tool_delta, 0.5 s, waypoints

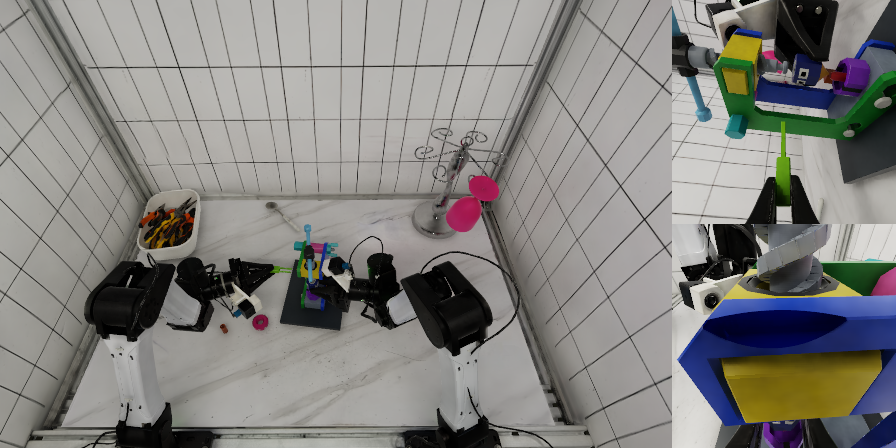R -56 799 474, -96 18 22, 22 0 98, 28. L -179 779 506, 93 2 35, 4 99 -15, 9. Camera 893, -1 76 65, 100 1 0

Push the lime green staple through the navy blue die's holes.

R500499500500500499472 L520493514502506515491
